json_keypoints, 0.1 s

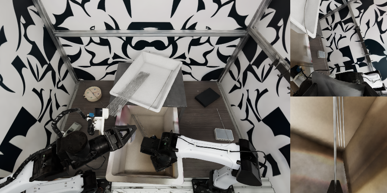R 78 -44 135, -4 -2 -100, 39 -92 0, 2. L 125 94 409, 56 -81 -17, -26 -38 89, 61. Camera -106 48 903, 61 -1 -79, 0 -100 1
{"right": {"points": [83.0, -41.9, 254.5, 73.8, -34.0, 134.7, 82.2, -54.0, 134.7]}, "left": {"points": [57.5, 190.8, 429.7, 114.5, 78.7, 444.7, 135.8, 109.1, 372.9]}}

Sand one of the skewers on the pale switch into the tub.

{"right": {"points": [80.3, -35.3, 221.5, 75.5, -26.0, 101.5, 83.0, -44.5, 101.5]}, "left": {"points": [57.8, 191.0, 429.8, 115.0, 79.5, 442.9, 135.3, 108.3, 374.7]}}
